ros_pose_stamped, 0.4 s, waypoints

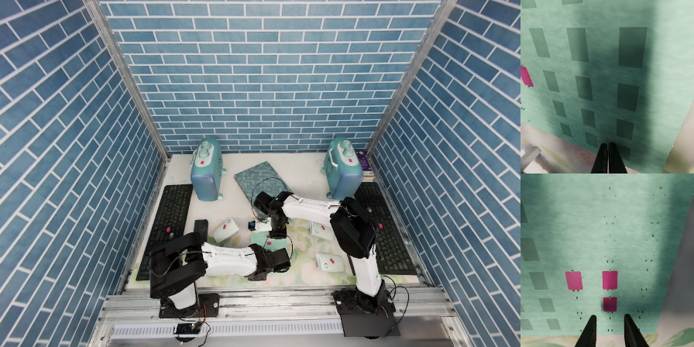R 252 -14 30, 1 0 -100, 100 -2 1, 24. L 142 74 17, 39 6 -92, -92 2 -39, 0. Camera -129 64 884, 64 -1 -77, -2 -100 0
right_pose: {position: {x: 0.2524, y: -0.0136, z: 0.0299}, orientation: {x: 0.716, y: 0.699, z: 0.004, w: 0.004}}
right_gripper: {position: 0.0240}
left_pose: {position: {x: 0.1422, y: 0.0741, z: 0.0168}, orientation: {x: -0.688, y: 0.697, z: -0.119, w: 0.164}}
left_gripper: {position: 0.0000}

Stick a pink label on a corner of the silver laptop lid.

right_pose: {position: {x: 0.2521, y: -0.0132, z: 0.0300}, orientation: {x: 0.716, y: 0.698, z: 0.002, w: 0.004}}
right_gripper: {position: 0.0250}
left_pose: {position: {x: 0.1506, y: 0.0540, z: 0.0183}, orientation: {x: -0.688, y: 0.694, z: -0.160, w: 0.143}}
